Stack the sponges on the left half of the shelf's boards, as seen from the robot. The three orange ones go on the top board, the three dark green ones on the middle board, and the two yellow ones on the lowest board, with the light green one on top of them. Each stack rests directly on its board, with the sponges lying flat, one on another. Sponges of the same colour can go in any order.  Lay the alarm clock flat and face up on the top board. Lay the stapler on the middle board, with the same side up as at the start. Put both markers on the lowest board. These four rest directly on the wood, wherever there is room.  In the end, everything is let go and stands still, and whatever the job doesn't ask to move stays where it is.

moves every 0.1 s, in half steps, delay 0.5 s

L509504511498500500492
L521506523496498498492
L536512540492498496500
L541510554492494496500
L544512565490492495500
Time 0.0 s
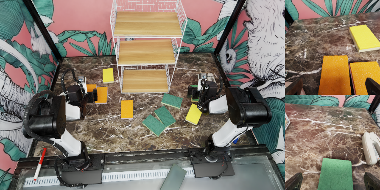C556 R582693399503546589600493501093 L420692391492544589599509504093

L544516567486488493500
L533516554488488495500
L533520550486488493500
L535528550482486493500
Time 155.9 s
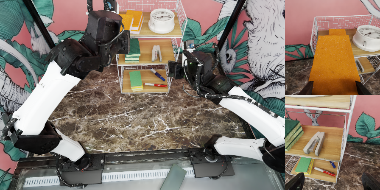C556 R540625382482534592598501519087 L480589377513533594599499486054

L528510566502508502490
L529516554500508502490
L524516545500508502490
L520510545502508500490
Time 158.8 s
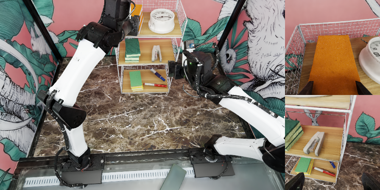C556 R540625382482534592598501519087 L487595407517533593598500482055

hold
L499494484
L500488472
L499480450
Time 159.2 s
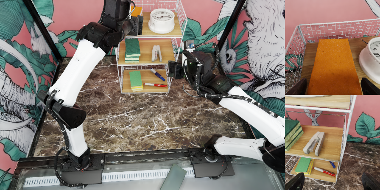C556 R540626382482534592598501519087 L487595407517533593598500482080

L496474436
L492472435
L487482443
L487496453496494500500
L492506460494494502500
L494508466494494502500
L494508470496494502500
L492508471496494502500
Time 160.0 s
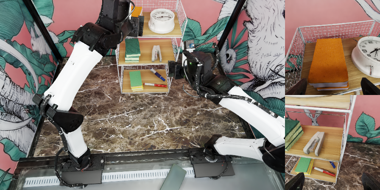C556 R540626382482534592598501519087 L488590400519531593598500480080

L490506469
L490500469
L489502473
L491502481
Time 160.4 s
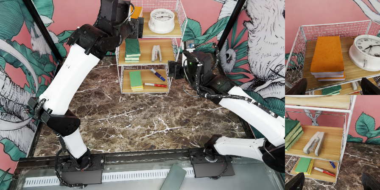C556 R540625382482534592598501519087 L488590395519532593598500480080

L491504487
L493506490
L493506490
L495506490
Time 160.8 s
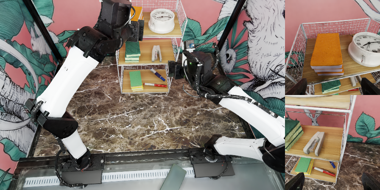C556 R540625382482534592598501519087 L488590392518532593598500481080

L494504492
L494502494
L496500496
hold
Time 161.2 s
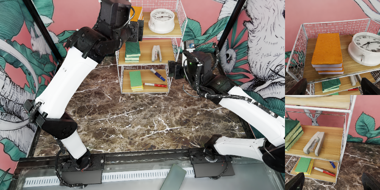C556 R540626382482534592598501519087 L488590391518532593598500481080

hold
hold
hold
hold
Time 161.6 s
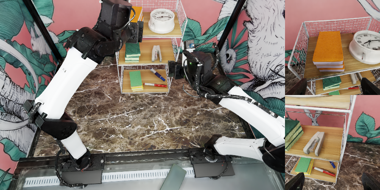C556 R540626382482534592598501519087 L487590390517533593598500482080

hold
hold
hold
hold
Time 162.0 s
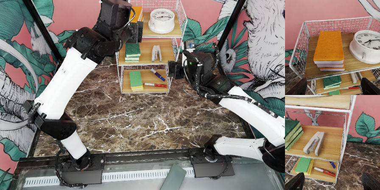C556 R540626382482534592598501519087 L487590390516533593599500483080

hold
hold
hold
hold
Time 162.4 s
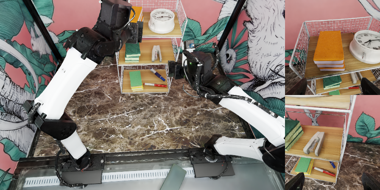C556 R540625382482534592598501519087 L487590390516533593599500483080

hold
